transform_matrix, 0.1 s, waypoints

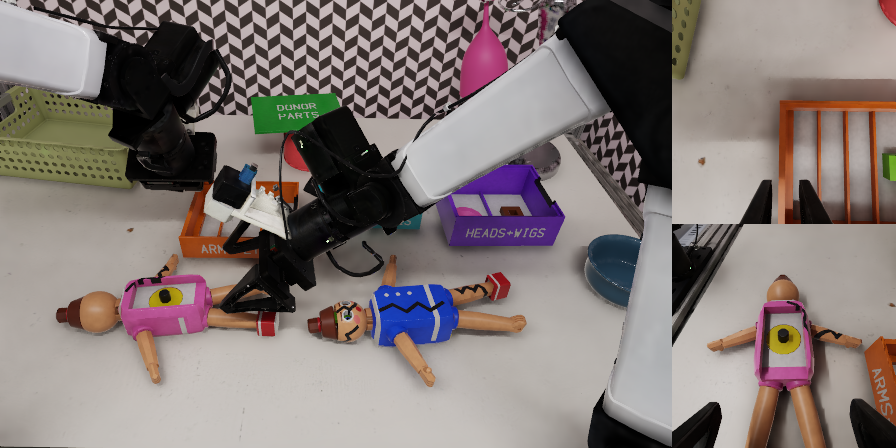R 231 67 72, -9 84 -54, 100 10 -1, 90. L 387 148 87, 51 1 -86, 0 -100 -1, 17. Camera -157 -24 480, 76 -5 -65, -4 -100 3
right matrix: -0.041 0.995 -0.087 0.231 0.537 0.096 0.838 0.067 0.842 -0.012 -0.539 0.072; gripper: 0.090
left matrix: 0.859 0.001 0.512 0.387 -0.005 -1.000 0.011 0.148 0.512 -0.011 -0.859 0.087; gripper: 0.017

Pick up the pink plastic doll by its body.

right matrix: -0.034 0.996 -0.081 0.232 0.540 0.087 0.837 0.077 0.841 -0.015 -0.541 0.067
left matrix: 0.856 -0.001 0.518 0.387 -0.006 -1.000 0.010 0.147 0.518 -0.011 -0.856 0.087
